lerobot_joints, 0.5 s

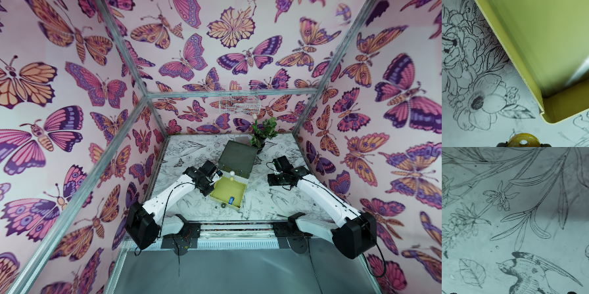R joints 20 66 51 -57 7 16, 233 -238 122, 32 1 -95, 5 -100 1, 70. L joints -37 73 57 -63 -1 17, 193 162 120, 16 -11 -98, -80 -60 -6, 20. Camera -113 69 877, 63 1 -77, -1 -100 -3
{"right_j1.pos": 20.4, "right_j2.pos": 65.9, "right_j3.pos": 51.2, "right_j4.pos": -57.1, "right_j5.pos": 6.7, "right_j6.pos": 16.5, "right_grip.pos": 75, "left_j1.pos": -37.1, "left_j2.pos": 72.7, "left_j3.pos": 56.9, "left_j4.pos": -63.2, "left_j5.pos": -1.0, "left_j6.pos": 16.8, "left_grip.pos": 21}

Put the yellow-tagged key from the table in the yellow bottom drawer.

{"right_j1.pos": 20.4, "right_j2.pos": 65.9, "right_j3.pos": 51.2, "right_j4.pos": -57.1, "right_j5.pos": 6.7, "right_j6.pos": 16.5, "right_grip.pos": 75, "left_j1.pos": -56.2, "left_j2.pos": 90.9, "left_j3.pos": 72.0, "left_j4.pos": -62.3, "left_j5.pos": 1.7, "left_j6.pos": 43.7, "left_grip.pos": 16}
